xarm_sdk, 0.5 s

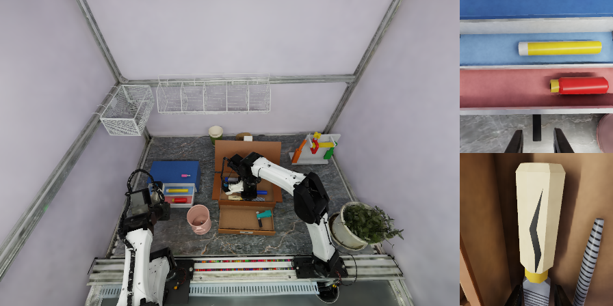R 275 -30 76, -12 0 -99, 99 -5 -12, 28. L 216 337 123, 58 -1 -82, -2 -100 0, 26. Camera -115 52 888, 63 0 -77, -1 -100 -1
right.set_servo_cartesian([275.4, -30.5, 75.8, -173.0, 0.4, 87.1])
right.set_gripper_position(254)
left.set_servo_cartesian([215.9, 337.1, 122.6, -179.7, -35.3, -1.4])
left.set_gripper_position(239)

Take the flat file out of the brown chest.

right.set_servo_cartesian([273.8, -29.1, 75.0, -173.5, -0.6, 86.6])
right.set_gripper_position(211)
left.set_servo_cartesian([216.0, 337.0, 122.6, -179.7, -35.3, -1.5])
left.set_gripper_position(238)
